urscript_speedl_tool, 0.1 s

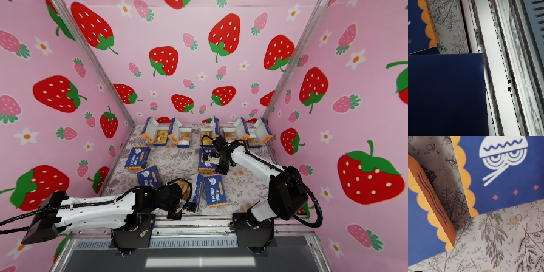R 99 688 332, -8 99 14, 25 -12 96, 74. L -80 699 104, 62 78 -11, -17 -1 -99, 2. Camera 800, 0 77 64, 100 0 0

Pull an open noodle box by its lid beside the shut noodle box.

speedl(in_tool([0.000, 0.000, 0.000, 0.00, 0.00, 0.00]), a=5) # right
rq_move(58) # right
speedl(in_tool([-0.001, 0.004, 0.000, 0.00, 0.00, 0.00]), a=5) # left
rq_move(255) # left
